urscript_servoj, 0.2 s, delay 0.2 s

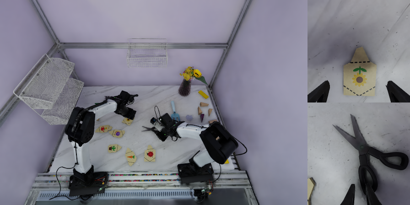R joints 33 81 32 -13 -7 -10, 236 -118 30, 32 37 -87, 73 -69 -3, 16. L joints -29 115 83 -39 -1 -1, 394 87 52, 28 -15 -95, -48 -88 0, 88. Camera -179 -38 904, 62 -6 -79, -10 -100 0
servoj([0.5818, 1.4101, 0.5623, -0.2184, -0.1263, -0.1817]) # right
rq_move(210) # right
servoj([-0.4981, 2.0147, 1.4440, -0.6796, -0.0113, -0.0098]) # left
rq_move(17) # left

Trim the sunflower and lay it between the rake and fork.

servoj([0.5633, 1.3139, 0.4724, -0.0519, -0.2047, -0.2615]) # right
rq_move(213) # right
servoj([-0.5060, 2.0291, 1.4582, -0.7077, -0.0065, 0.0022]) # left
rq_move(19) # left
